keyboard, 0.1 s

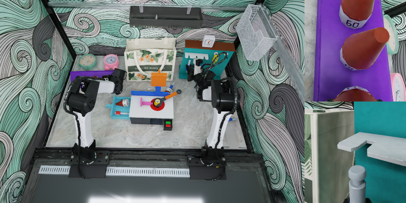R 236 782 720, -43 2 90, 90 1 43, 16. L -299 861 660, -64 49 59, 3 -76 65, 45. Camera 931, 1 86 51, 100 -1 0

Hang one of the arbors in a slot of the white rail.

R> w1 x16 L> f1 x45
